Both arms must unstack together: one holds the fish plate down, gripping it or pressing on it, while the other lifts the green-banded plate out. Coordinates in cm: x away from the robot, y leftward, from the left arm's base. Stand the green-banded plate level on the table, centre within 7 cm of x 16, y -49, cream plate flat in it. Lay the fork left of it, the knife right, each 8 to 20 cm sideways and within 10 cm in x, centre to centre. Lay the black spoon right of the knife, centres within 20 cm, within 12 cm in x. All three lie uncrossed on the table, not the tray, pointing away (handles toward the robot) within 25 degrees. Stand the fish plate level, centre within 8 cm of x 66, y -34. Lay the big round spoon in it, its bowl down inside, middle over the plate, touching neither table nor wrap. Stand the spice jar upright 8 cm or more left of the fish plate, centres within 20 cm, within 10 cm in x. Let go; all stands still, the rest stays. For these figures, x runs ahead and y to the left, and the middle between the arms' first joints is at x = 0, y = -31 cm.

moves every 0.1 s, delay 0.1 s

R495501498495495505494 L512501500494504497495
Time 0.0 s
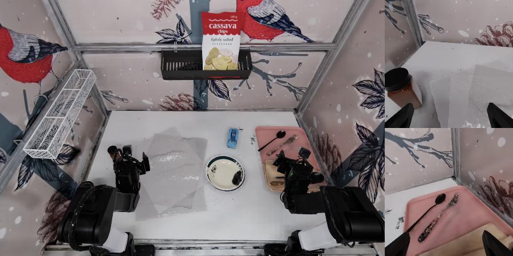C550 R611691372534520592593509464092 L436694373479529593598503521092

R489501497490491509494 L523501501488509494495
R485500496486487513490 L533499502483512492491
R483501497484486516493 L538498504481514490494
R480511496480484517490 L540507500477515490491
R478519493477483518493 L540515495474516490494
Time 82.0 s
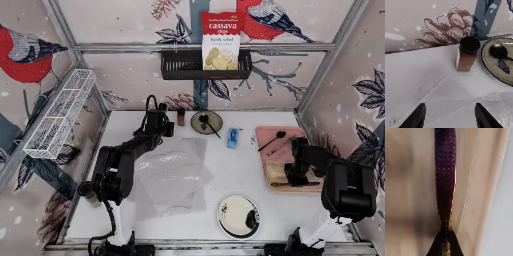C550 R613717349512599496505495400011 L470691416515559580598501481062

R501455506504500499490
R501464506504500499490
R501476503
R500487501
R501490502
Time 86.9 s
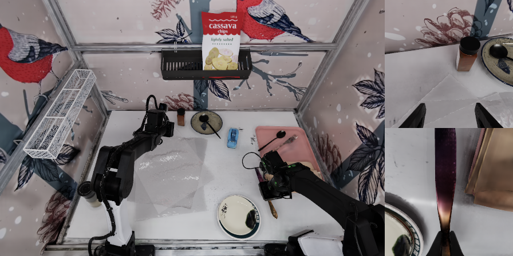C550 R577709331500599511598498521011 L470691416515559579598501481062

R488519492500496503490
R488519492500497503490
R491519494500498502490
R494518497
R497518497
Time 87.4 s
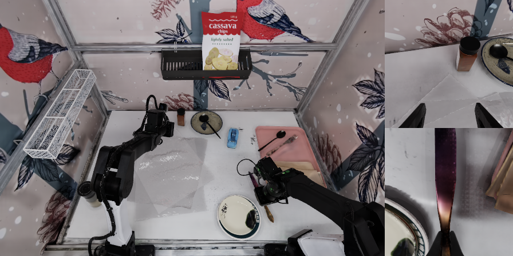C550 R575714330498599512597499524011 L470691416515559579598501481062

R497517497
R498514497
R498514496
R498515495
R499515495
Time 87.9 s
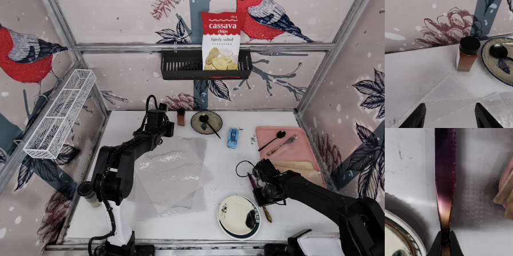C550 R574717331498599513597499524011 L470691416515559579598501481062

R499512494
R499509495
R499507495
R499507494
R499507493497499501490
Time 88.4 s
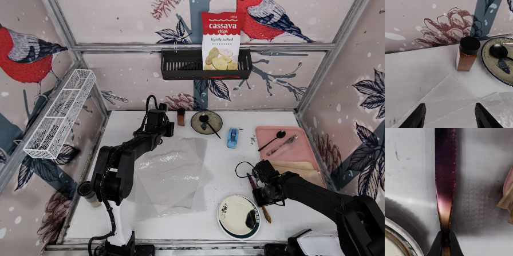C550 R574719331498599513597499524011 L470691416515559579598501481062

R500507493497499501490
R499506493
R499504495
R498502498
hold
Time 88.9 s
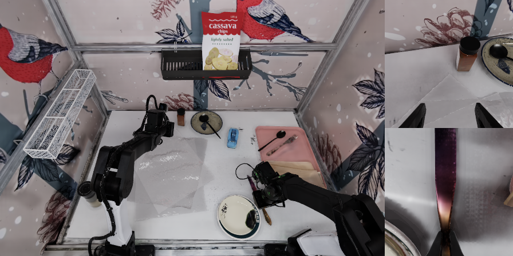C550 R574720330498599511597500525011 L470691416515559579598501481062

hold
hold
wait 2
R501500499500500500514
R501500499500500500512
R501500499500500500510
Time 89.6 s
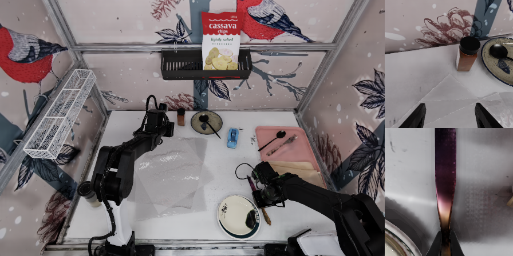C550 R574721330497599511597500525022 L470691416515559579598501481062

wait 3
R500488500
R500476500
R500465504
R500458508501501500500
R506465516500506499500
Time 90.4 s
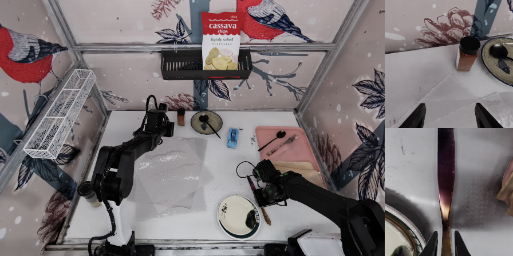C550 R573713331496599513597501525022 L470691416515559579598501481062

R513475522499511499500
R519486530499515498500
R520494535499517498500
R518496539500517498500
R518496542502518499500
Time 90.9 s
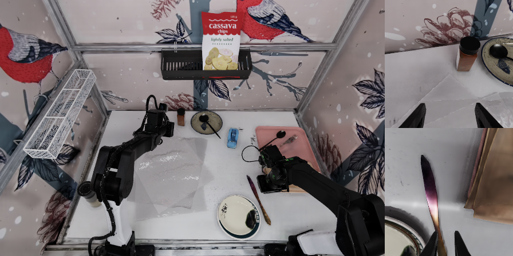C550 R579708342499599512600500510022 L470691416515559579598501481062

R519495546503519498500
R520495547504520498500
R520495548504520498500
R521495548504521498500
R522496548504521497500
